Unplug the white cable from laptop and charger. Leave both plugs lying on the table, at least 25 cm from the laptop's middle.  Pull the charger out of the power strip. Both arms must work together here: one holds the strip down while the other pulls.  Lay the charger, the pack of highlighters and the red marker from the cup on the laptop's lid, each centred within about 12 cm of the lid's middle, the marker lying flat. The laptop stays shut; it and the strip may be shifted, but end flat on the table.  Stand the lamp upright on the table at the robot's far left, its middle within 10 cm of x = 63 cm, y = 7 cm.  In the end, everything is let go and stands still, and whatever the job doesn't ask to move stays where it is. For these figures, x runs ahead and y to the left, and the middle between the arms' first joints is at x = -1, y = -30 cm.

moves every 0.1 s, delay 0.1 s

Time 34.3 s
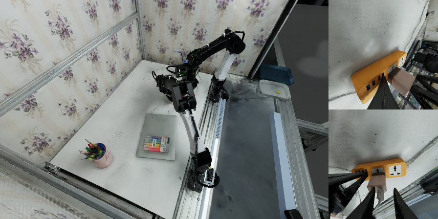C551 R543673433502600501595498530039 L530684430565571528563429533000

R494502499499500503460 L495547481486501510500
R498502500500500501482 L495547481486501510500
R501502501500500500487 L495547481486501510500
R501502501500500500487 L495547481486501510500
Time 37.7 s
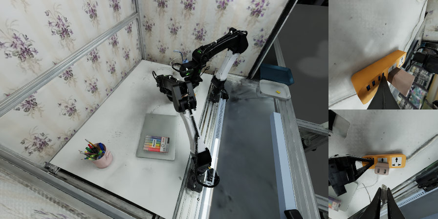C551 R545664426492599513590502544014 L530684430565570529562429532000

R505510488514495511490 L488491499
R504513490515495513490 L480492495
R506520488519492514490 L483498494
R505525487519491515490 L485503495
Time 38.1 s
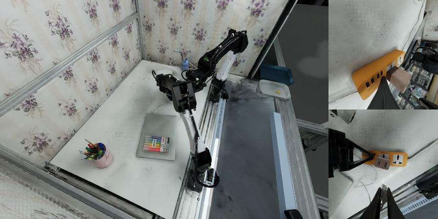C551 R549666420480595525583503555014 L528682430565570529563429531000

R501532492520492516490 L490512494498500503500
R498536494520491517490 L494519492495501505500
R496537495519490518490 L494527488493501506500
R495537493518490518490 L493533486491502508500
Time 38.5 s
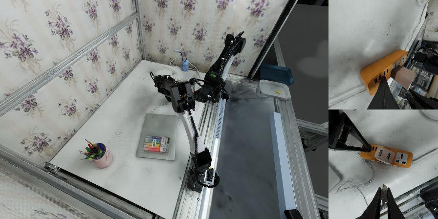C551 R552677417466585540575498567014 L527684429565570529562429533000

R494533495512493516490 L493539483489502509500
R494528497507496513490 L492547479486502511500
R494517500502499510517 L491546479486502511500
R495509500501500507517 L490546479486502511500
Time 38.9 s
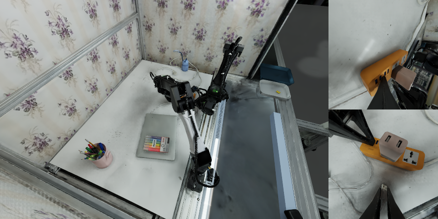C551 R551686415455576546570498572015 L527684429565570529562428532000

R497505501500500505514 L490546479486502511500
R500505503501500504500 L490546479486502511500
R501505504502500503500 L490546479486502511500
R502504505503500502500 L490546479486502511500
